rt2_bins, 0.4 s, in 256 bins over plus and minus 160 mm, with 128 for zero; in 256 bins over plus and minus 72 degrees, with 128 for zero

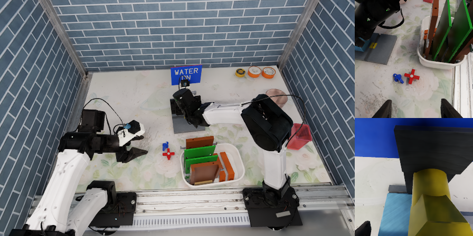R 423 5 103, 82 14 -55, 16 -99 -1, 86. L 156 166 192, 23 -79 -57, -96 -27 -1, 60. Camera -179 35 836, 57 0 -82, -3 -100 -2

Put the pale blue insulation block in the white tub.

0 128 128 128 128 128 128 18 128 128 128 128 128 128 90
